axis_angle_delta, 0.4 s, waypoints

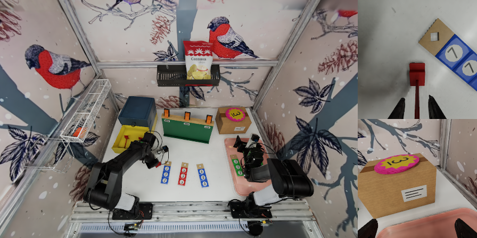R 362 -353 127, 97 -20 -15, -22 -97 -9, 96. L 246 212 54, 9 -16 -98, -86 -51 1, 27. Camera -116 61 899, 64 0 -77, -1 -100 -1

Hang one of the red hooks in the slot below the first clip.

right position: 0.0 0.0 0.0
left position: -0.1 0.0 0.0; rotation: -0.04 0.16 0.99 0.2; gripper: 0.0
